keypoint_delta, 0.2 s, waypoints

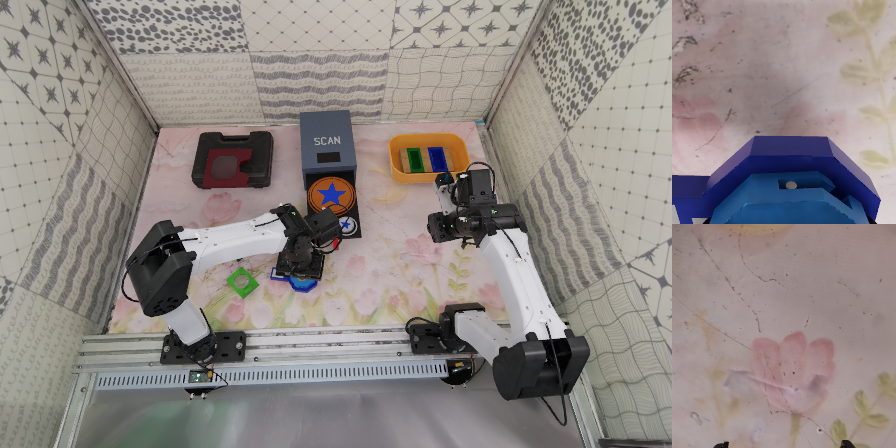R 255 764 426, -12 89 45, 97 1 24, 46. L -82 855 338, 0 100 1, 99 0 -13, 62. Camera 941, 0 87 49, 100 0 0

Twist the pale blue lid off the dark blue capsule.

R500500500496500499504500501 L511475498485500484516500518
